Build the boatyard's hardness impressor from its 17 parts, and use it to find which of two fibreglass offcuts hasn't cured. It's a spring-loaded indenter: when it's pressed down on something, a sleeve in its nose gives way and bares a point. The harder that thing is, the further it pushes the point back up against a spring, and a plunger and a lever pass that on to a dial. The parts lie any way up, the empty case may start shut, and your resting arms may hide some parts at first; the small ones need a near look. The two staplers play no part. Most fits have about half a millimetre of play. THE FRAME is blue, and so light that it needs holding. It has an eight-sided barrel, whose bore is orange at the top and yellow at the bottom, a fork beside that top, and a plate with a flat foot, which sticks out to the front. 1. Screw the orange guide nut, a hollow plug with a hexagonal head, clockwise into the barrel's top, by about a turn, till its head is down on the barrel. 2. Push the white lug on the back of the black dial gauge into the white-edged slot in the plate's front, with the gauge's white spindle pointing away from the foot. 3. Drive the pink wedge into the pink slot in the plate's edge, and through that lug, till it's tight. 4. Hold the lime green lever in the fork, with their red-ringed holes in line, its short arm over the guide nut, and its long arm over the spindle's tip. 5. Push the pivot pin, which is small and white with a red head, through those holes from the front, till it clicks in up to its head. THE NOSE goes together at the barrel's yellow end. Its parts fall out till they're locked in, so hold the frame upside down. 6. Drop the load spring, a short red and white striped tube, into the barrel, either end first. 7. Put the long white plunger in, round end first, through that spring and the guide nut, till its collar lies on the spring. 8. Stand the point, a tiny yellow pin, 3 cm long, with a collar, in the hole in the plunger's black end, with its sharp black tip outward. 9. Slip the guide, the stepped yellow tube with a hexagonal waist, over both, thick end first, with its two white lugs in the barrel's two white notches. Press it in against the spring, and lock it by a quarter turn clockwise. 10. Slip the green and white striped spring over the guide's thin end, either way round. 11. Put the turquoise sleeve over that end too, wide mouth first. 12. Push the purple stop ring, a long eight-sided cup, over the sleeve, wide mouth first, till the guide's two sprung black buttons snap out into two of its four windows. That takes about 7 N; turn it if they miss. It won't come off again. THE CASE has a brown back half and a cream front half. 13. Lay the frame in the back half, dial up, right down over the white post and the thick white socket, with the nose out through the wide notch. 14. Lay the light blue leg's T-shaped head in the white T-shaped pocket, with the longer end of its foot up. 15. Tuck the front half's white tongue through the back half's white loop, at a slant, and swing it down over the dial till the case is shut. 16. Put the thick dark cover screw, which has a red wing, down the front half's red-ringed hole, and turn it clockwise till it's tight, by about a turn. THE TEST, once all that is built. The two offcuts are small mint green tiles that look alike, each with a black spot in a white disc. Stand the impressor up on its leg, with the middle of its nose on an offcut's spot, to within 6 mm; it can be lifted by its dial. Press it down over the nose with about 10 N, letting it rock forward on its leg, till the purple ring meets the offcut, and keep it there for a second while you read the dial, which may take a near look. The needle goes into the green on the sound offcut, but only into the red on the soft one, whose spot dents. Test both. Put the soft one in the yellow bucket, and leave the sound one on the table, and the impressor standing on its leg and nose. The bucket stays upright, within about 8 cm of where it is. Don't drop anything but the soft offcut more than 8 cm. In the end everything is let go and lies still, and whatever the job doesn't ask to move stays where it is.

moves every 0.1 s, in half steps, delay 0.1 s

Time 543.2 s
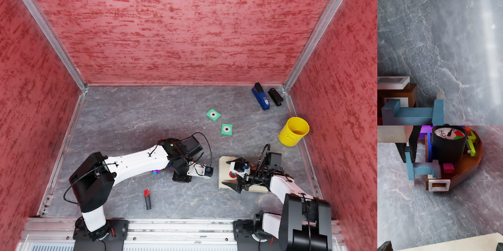C560 R540716320413540529528490596080 L505722316527596495482500402010

L498494501
L498492501
L498494501
L498494501
L498494501
L498494501
L498494501
L498496501
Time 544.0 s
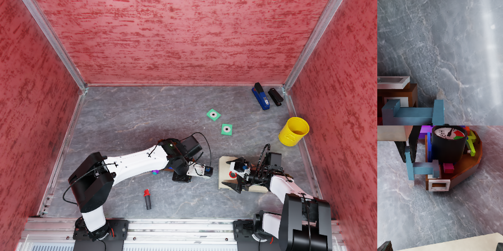C560 R540716320413540529528490596080 L505722316528596495482501402010

hold
hold
hold
L502500501
L504500499
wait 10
L501498504
hold
hold
hold
hold
hold
hold
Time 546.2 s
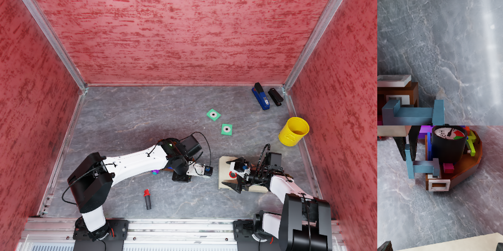C560 R540716320413540529528490596080 L505721316528596496482501402010

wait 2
L500504500
hold
L501506502
L501508502
L500510500
L500510500499502502491
L500512500
L500514500
L500514500
L499514498
L500514500
L500512500
L500512500
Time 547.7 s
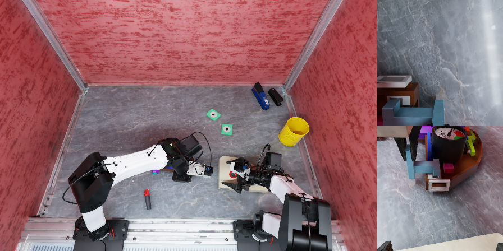C560 R540716320413540529528490596080 L505721317528596496482501402010

L500510500
L500508500
L500508500
L499508498
L498508499
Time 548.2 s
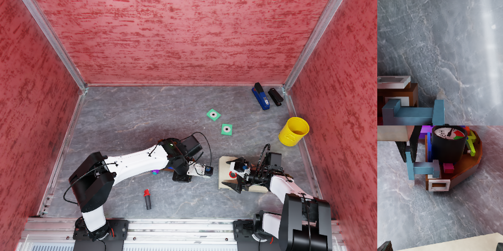C560 R540716320413540529528490596080 L505722316527596495482500402010

hold
L498494501
L499494498
L499494498
L500494500
L498494501
L498494501
L500494500
L500496500
L500494500
L500496500
L500496500
L500496500
L500496500
hold
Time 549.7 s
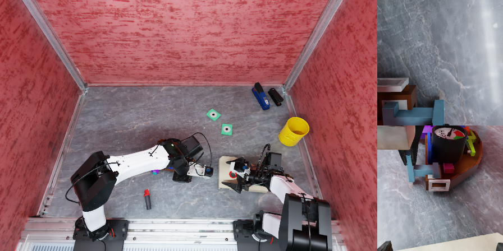C560 R540716320413540529528490596080 L505723316527596495482500402010

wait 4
L500504500
L501506502
L501508502
L498510501
L498514501499500502491
L498516499
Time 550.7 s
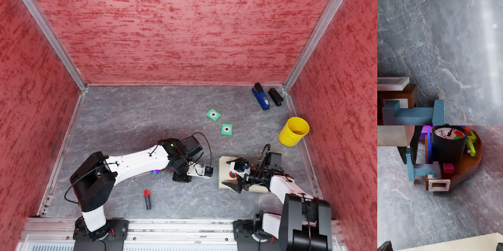C560 R540716320413540529528490596080 L505723316527596495482500402010

L498516501497500505491
L498520499497500505491
L498518501497500505491
L498518501
L498518501
L498518501
L498518501
L498518501
L498518501
L498516501
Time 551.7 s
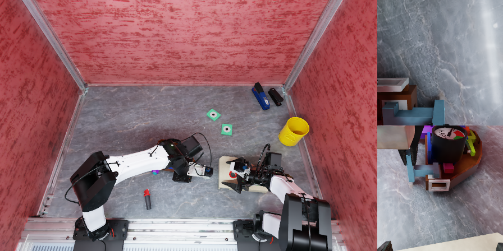C560 R540716320413540529528490596080 L505723316527596495482500402010

L500512500
L500510500
L498510501
L498510501
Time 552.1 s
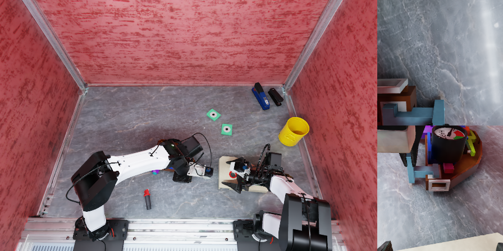C560 R540716320413540529528490596080 L505724316527596495482500402010

L498510501
L499504498502498499491
L501496496503498497491
L501498496
L499496498
L498494499
L498494499
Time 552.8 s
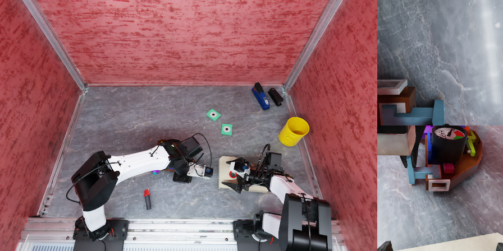C560 R540716320413540529528490596080 L505724316527596495482500402010

L498494499
L498492499
L498492499
L500490500
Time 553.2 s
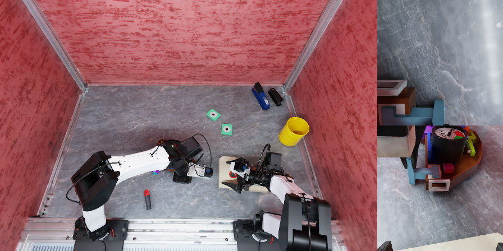C560 R540716320413540529528490596080 L505725316527596495482500402010

L500488500
L500488500
L500488500
L500492500
